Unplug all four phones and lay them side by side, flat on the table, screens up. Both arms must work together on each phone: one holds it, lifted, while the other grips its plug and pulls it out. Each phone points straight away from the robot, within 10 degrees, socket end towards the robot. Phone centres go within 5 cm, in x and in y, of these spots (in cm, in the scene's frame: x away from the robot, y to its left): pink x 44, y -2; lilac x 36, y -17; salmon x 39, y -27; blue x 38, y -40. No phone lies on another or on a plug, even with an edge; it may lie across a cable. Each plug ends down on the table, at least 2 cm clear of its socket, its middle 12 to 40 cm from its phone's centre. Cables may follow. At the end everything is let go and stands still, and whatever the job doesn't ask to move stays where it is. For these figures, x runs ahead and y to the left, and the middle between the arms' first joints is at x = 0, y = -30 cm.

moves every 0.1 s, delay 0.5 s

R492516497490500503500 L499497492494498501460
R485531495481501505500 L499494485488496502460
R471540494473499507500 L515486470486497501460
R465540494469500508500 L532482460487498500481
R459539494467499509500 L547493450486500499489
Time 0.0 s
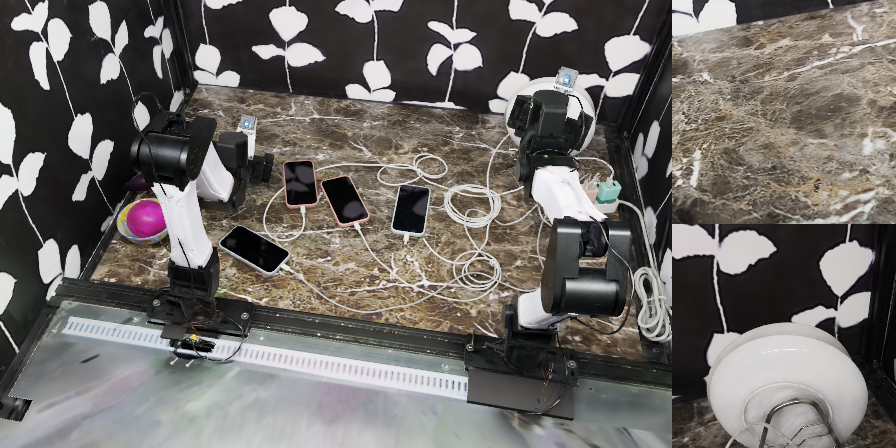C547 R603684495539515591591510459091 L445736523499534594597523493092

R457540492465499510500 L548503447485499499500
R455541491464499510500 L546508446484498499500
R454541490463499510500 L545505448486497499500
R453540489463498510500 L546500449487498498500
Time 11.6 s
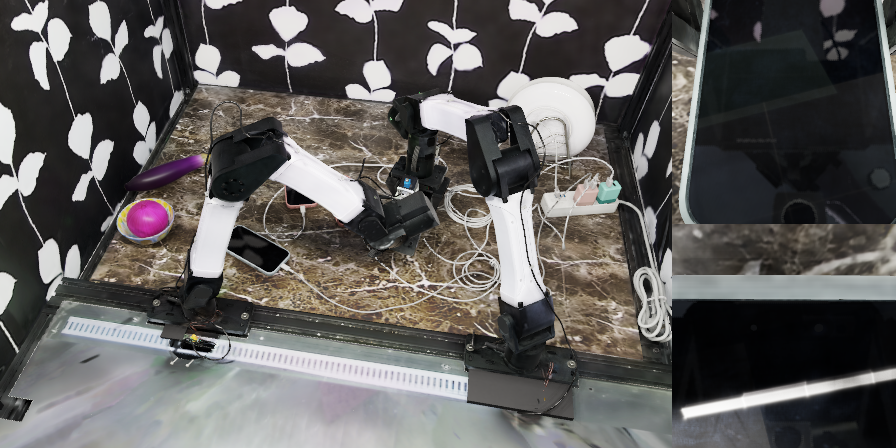C547 R541746489499600495591499458075 L531745468527571566592501462010

R495527506503473498490 L536509485
R497528502501481498490 L532516488501498499490
R499525502501490498490 L523519489501499499490
R501519501501495498490 L509518495
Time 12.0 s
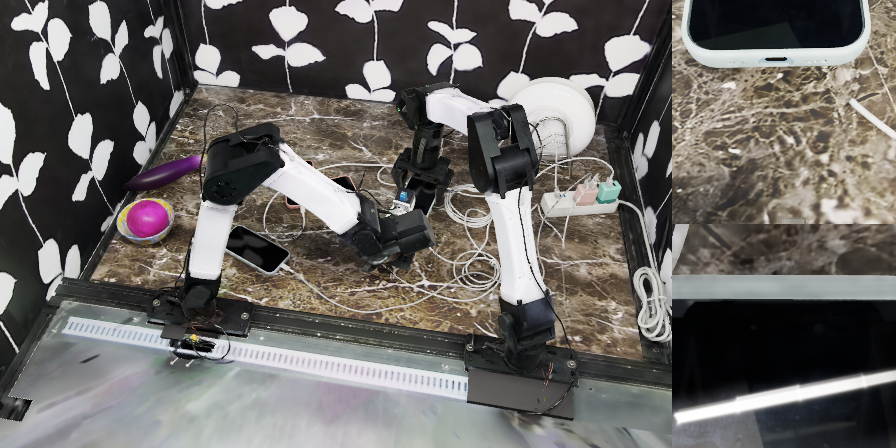C547 R544746497497600500591503460075 L529746460527571565592502460010

R501515500501497498490 L505514500502498499490
R501510501501497498490 L505504501502499498490
R501507501500497498490 L504499501503499498490
R501504501501498498490 L502498501
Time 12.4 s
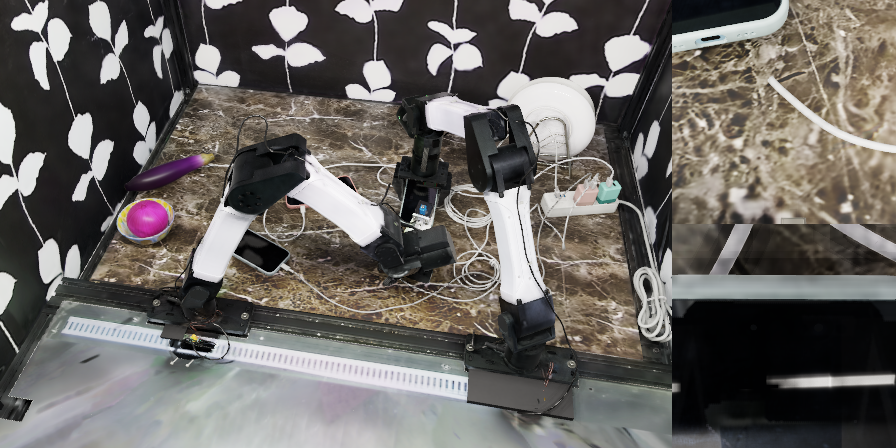C547 R544754498498600501598503478075 L539753454527573563591501459010

R501502501501498498490
R501502501501498498490
R501502501501498498490 L499499501
hold
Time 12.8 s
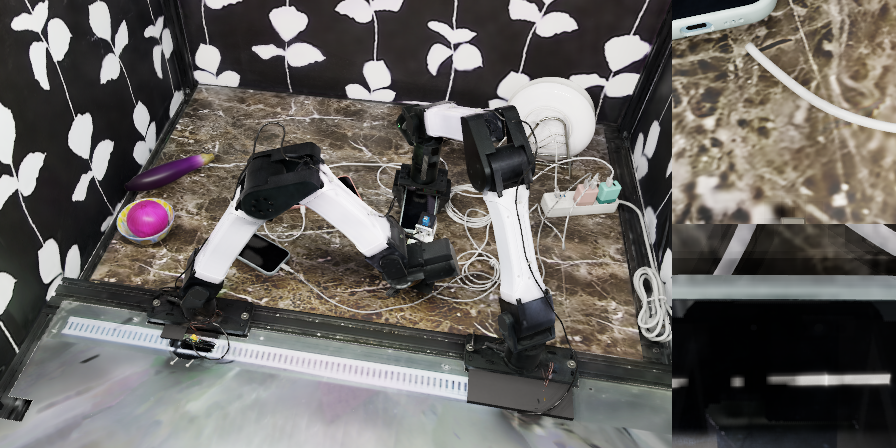C547 R544757498498600501598503479075 L540757454527573563592501460010

hold
hold
hold
hold
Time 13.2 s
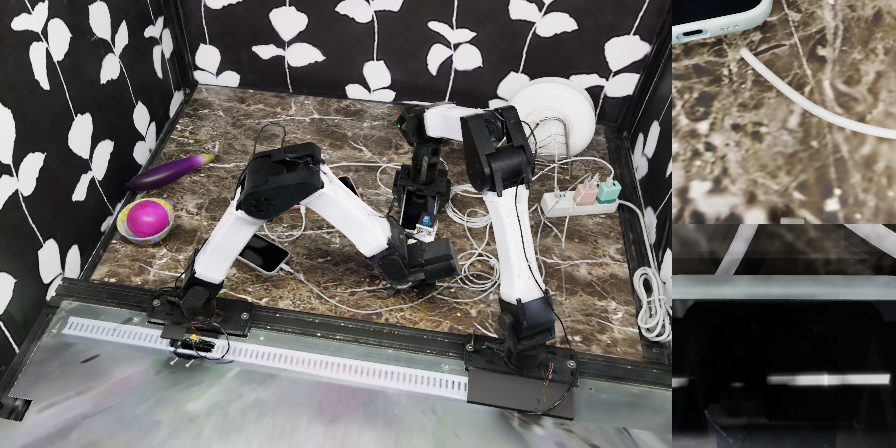C547 R544757498498600501598502480075 L540757454528572564592500460010

hold
hold
R500496498499500500517 L493495497498499503540
R501492496498500499517 L487490495498498506540
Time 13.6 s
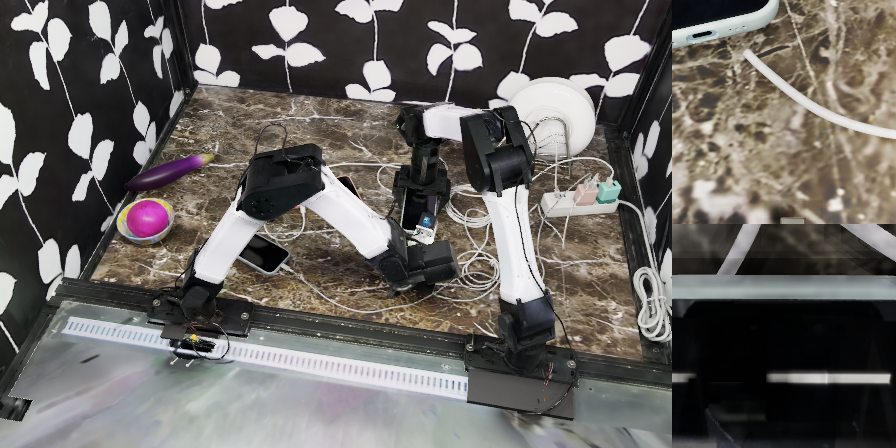C547 R545757498499600501598501481075 L540756454527571565592501460010

R501484499499499499515 L482474490492494507540
R500475503501498500500 L480459485487491506540
R501456508513493501500 L476445497479486502538
R503440510523489502500 L469438511473482499519
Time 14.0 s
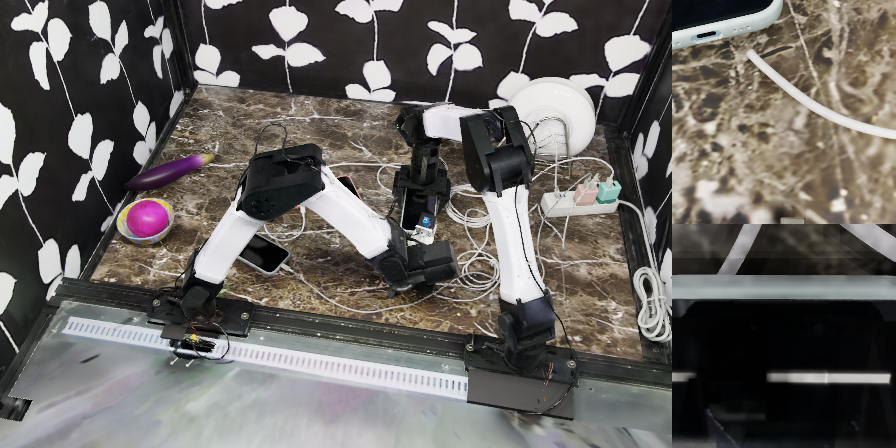C547 R545757498499600502598501481075 L540757454526571565592502461019

R518431495533484503500 L459454532470480499500
R530427486540481505500 L452473550469478501500
R545444470540482504500 L446490553468479503500
R554459467539484503500 L448494548467481503500
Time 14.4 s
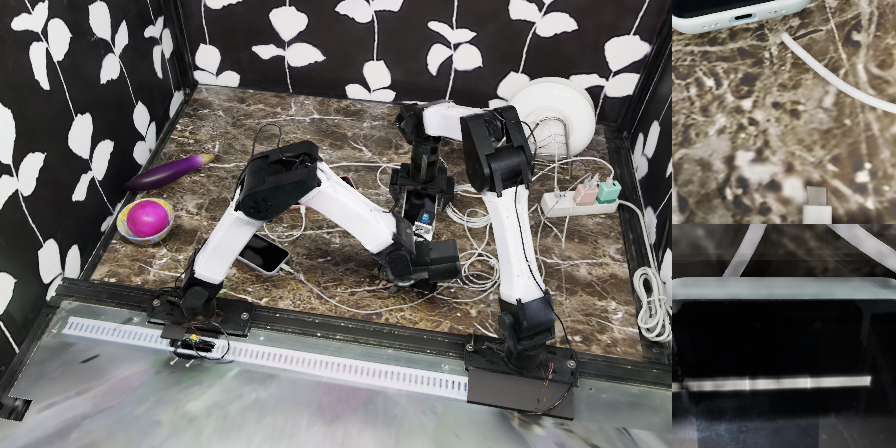C547 R545755500500600503599500483090 L537749452518577561594505467088

R540470460538489501500 L451490544467482501500
R520472452537491501500 L454487543468482500500
R484469459537491502500 L458492542469483501500
R464468467536491503500 L459499539470484502500
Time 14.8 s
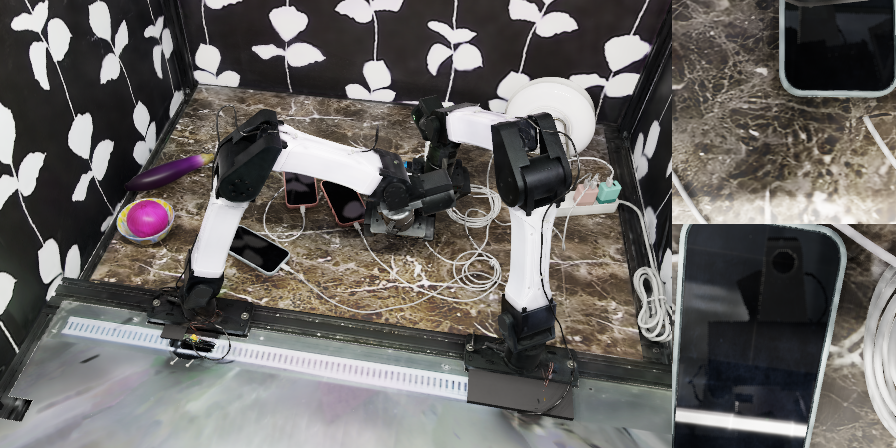C547 R554739488494595531600506501090 L525737470506590543600497493090

R455476477528490504500 L469501532477488501500
R462485479519491505500 L478499527483491499500
R481488492512498505500 L488497510489497498500
R493488501508503505500 L496497497492501498500
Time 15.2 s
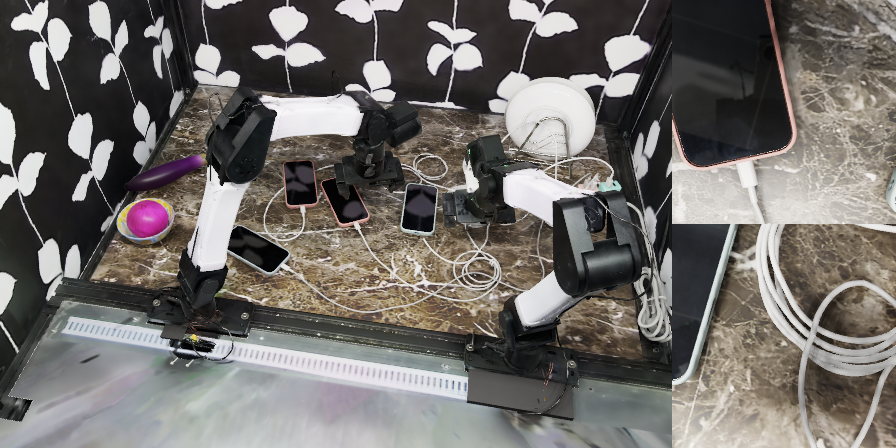C547 R565735468491580559599503512090 L511732492499598519598497521090

R500486507506505506500 L498498488493502499500
R500487506505504506500 L500498489494502499500
R499489505504503505500 L501498491495502498500
R499489504504503505500 L502498492496502498500
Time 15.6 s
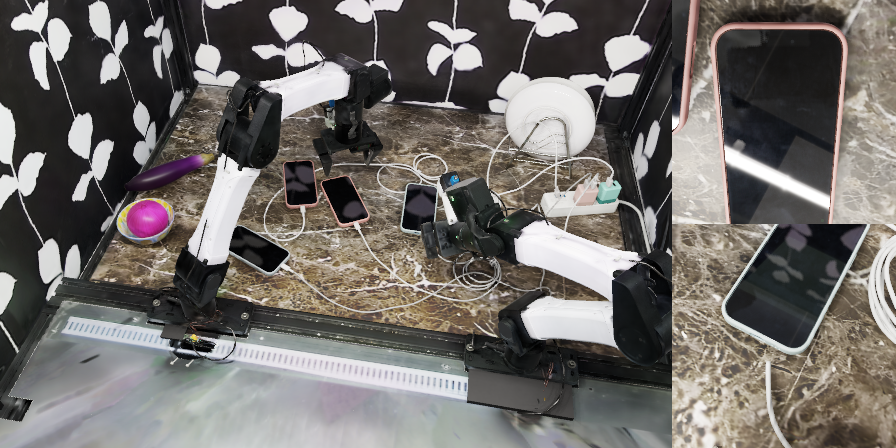C547 R550733458477566571595499532090 L502733508497600505593501537090

R499491503503502504500 L501499494496502498500
R499493502502501503500 L501499496
R499496501 L500499498
R499498501
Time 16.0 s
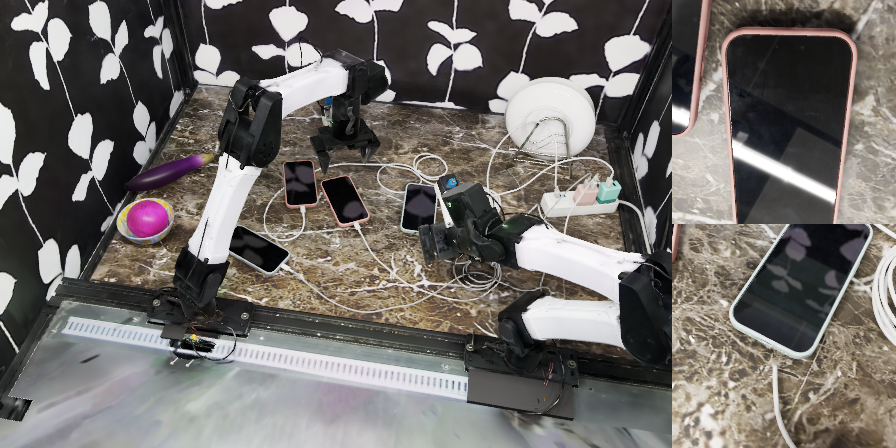C547 R551732458479565573596498529090 L501733507497600502593502536090

hold
hold
hold
L506512504504499498500
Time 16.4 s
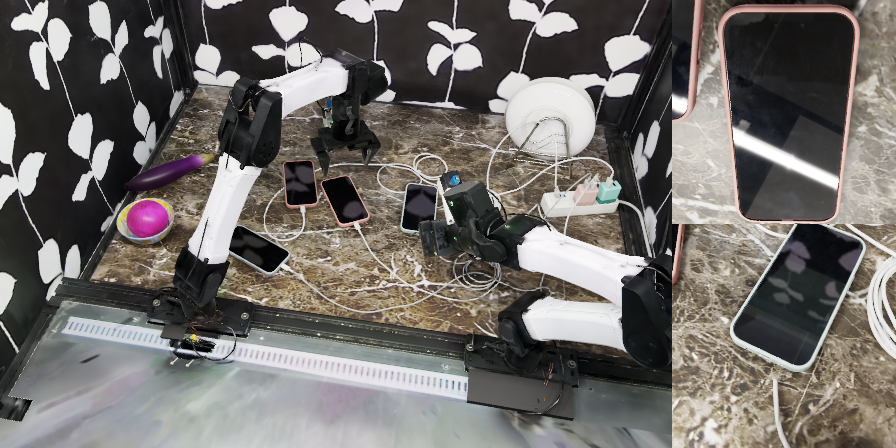C547 R551730459478562576596501527090 L502733505498600498594502534090

L511525507507498496500
L510542504506498496500
L509548501506498497500
L508538502506498497500
L506530503505499497500
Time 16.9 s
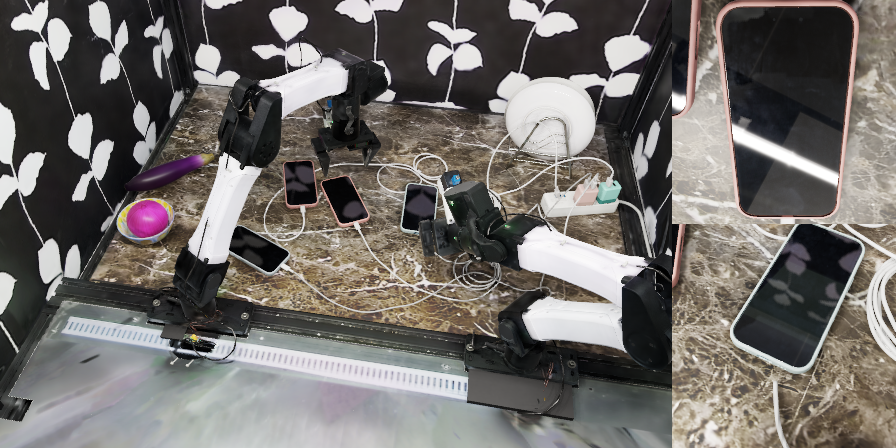C547 R551730459478561576596501527090 L502733505499600498594502534090

L505521505505498498500
L502519504504498499500
L500519501
L497521499501498502500
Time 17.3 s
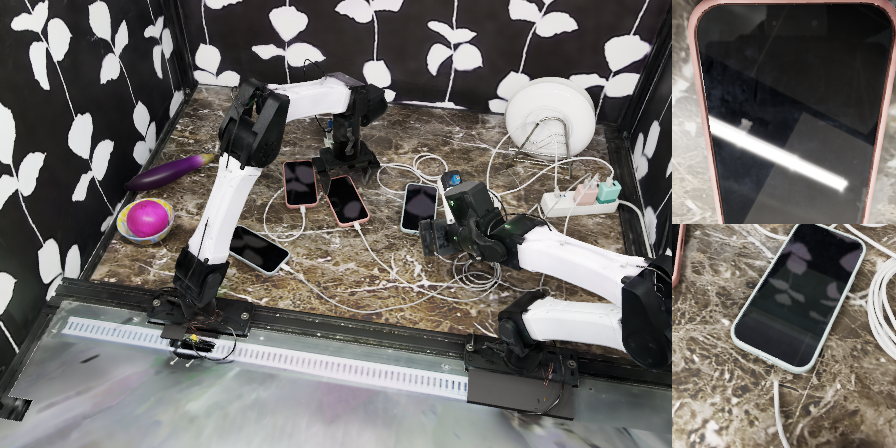C547 R550730459478562576596502527090 L502749502498600497594503533090

L497517499
L499512500
L498509500
L498507500
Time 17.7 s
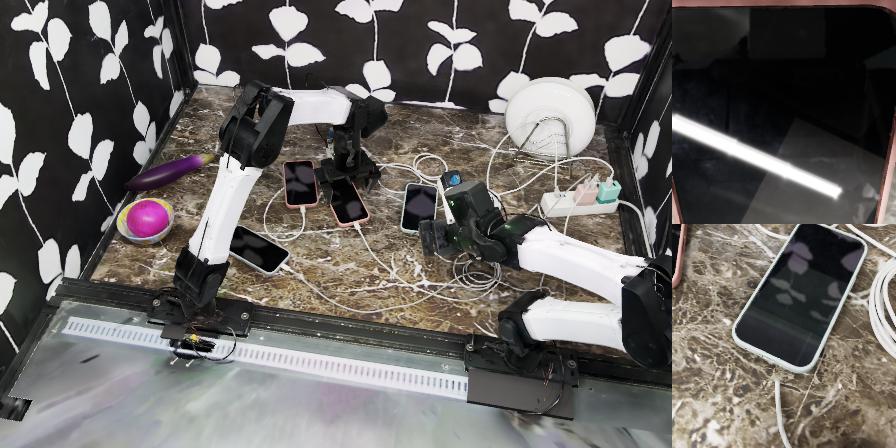C547 R550730459478562575596502527090 L503753503500600499594500534090

L498507500
L498507499
L498507499
L498506499
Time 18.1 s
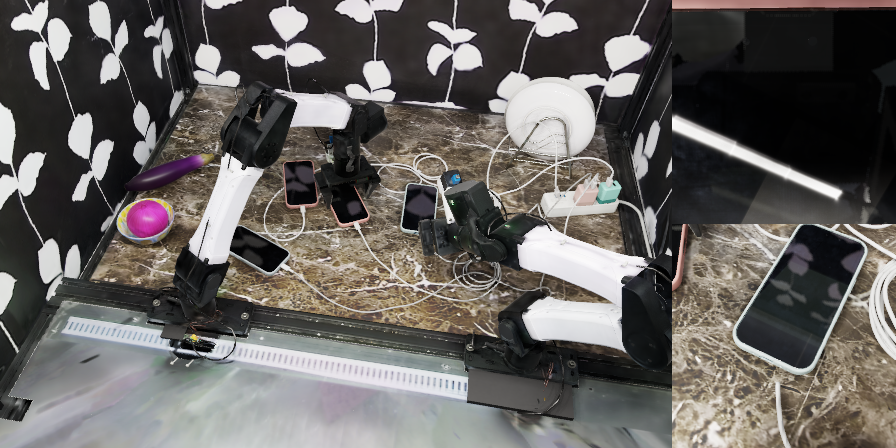C547 R550729459477561576596502527090 L503756503500600499594500534090

L499503500
hold
hold
hold
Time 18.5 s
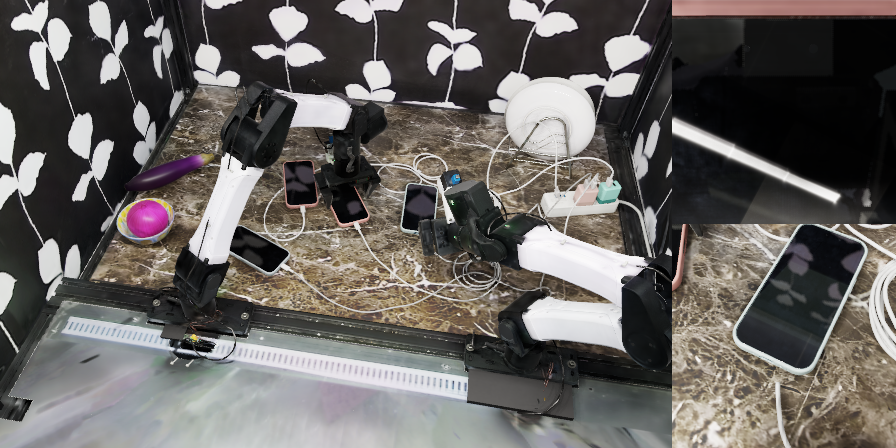C547 R550729459477561576596502527090 L502757503499600500594501535090

R500500500500500500460 L500500500500500499460
R500500500500500500460 L500500500500500499460
R500500500500500500461 L499500500500501500460
R500500500500500500482 L499499499500501500460
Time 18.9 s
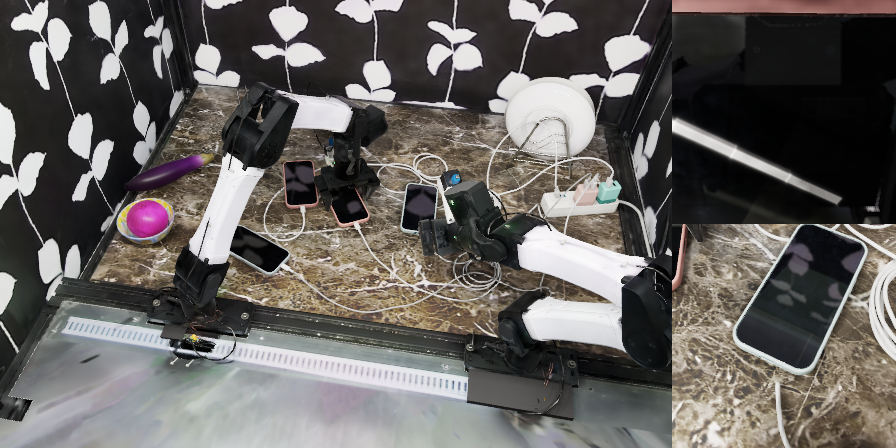C547 R550729459477561576596502527090 L502758503498600500594502535090

R500500500500500500490 L499499499500500500460
hold
hold
hold
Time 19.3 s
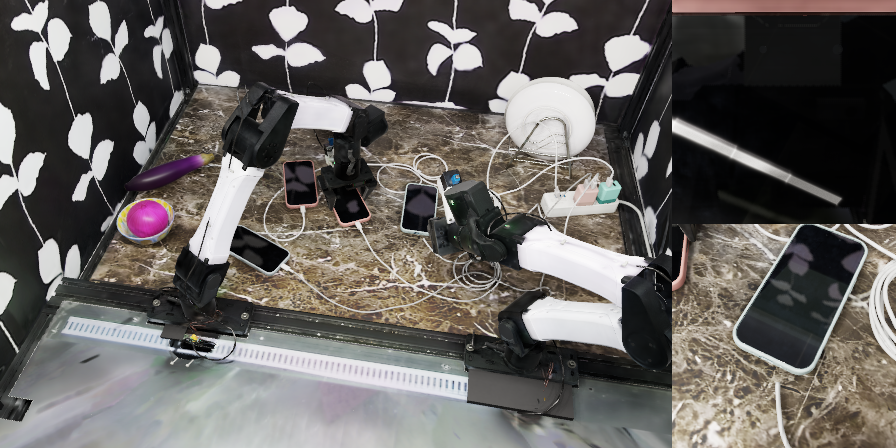C547 R550729459477561576596502527043 L502758503499600500594501535075

R491497504502503502500 L496489495498501501490
R483494508503505503500 L492478491496501503490
R468493510503505504500 L501464489496502503490
R459494511503505504500 L511450487496504502490
R457495511503505504500 L532450491500505499490
R460495510503505504500 L543461490501506497490
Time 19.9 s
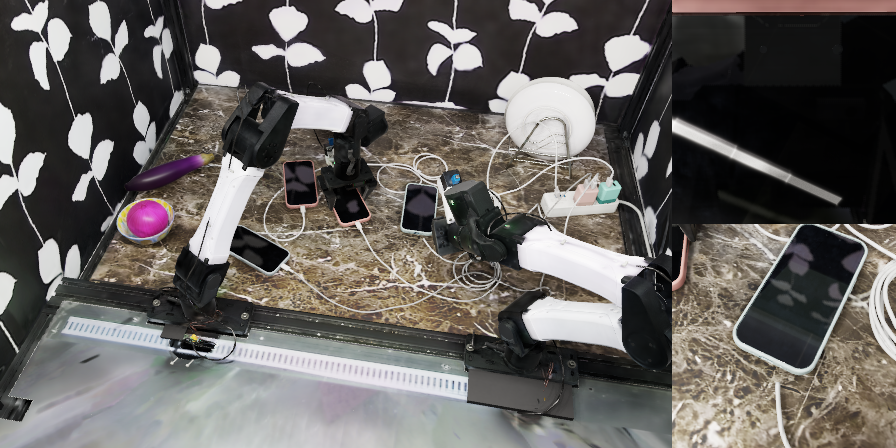C547 R550729459478561576596502527033 L502758503499600500594501535075

R469494508503504503500 L538478488500505498490
R475496505502503502500 L529491489499504500490
R487498503501503502500 L514493494
R495499502501503501500 L507490499
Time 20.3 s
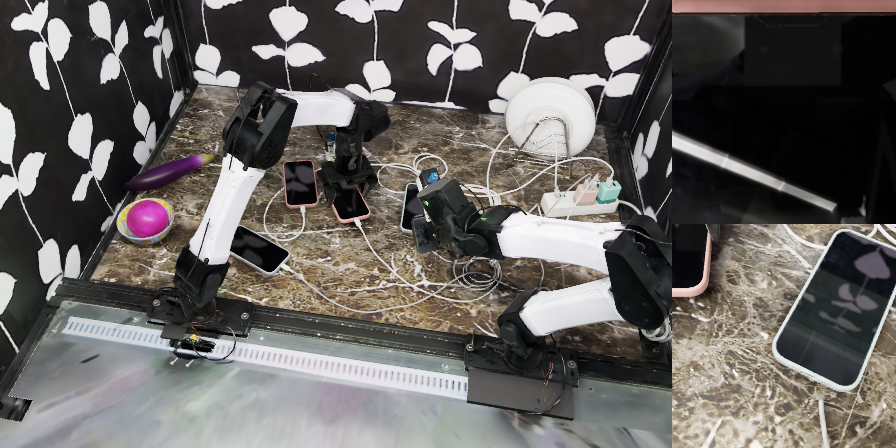C547 R539730461477563574596500529033 L504751501496600498594504533075

R501499501501503501500 L502488501
R501500500501503501500 L502487502
L502488502
L503488503
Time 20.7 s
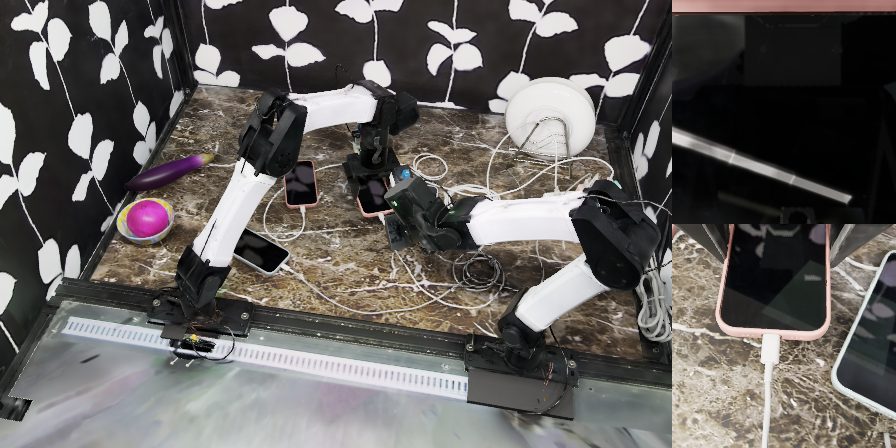C547 R527729463476562575596501529033 L518746497498600500597502525075

L503490502
L501493501
L500497499
hold
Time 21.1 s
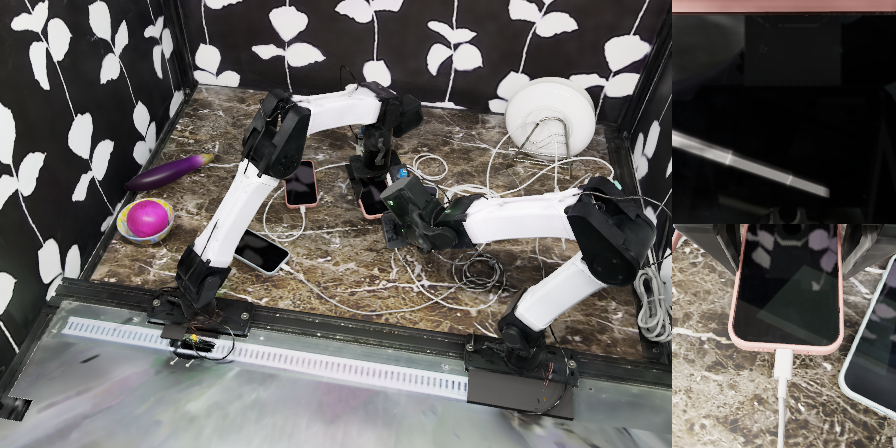C547 R527729463477562575596502528033 L518746497497600499597503525075

hold
hold
hold
hold
